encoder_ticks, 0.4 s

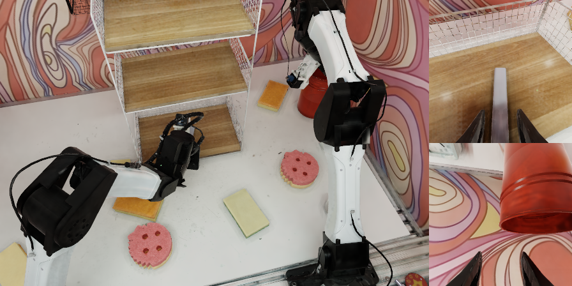R joints -7 135 143 -86 41 -109, 464 -470 214, 7 -67 -74, 99 13 -1, 43. L joints -46 125 67 25 -22 -12, 425 -44 44, 81 -29 -51, -35 -94 -1, 37. Camera -123 -9 789, 58 -12 -81, -22 -98 -1
1971,3579,3670,1071,2510,806,43,1526,3470,2810,2336,1799,1906,37

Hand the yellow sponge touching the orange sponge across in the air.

1971,3579,3670,1071,2510,806,43,1503,3368,2722,2304,1789,1895,38
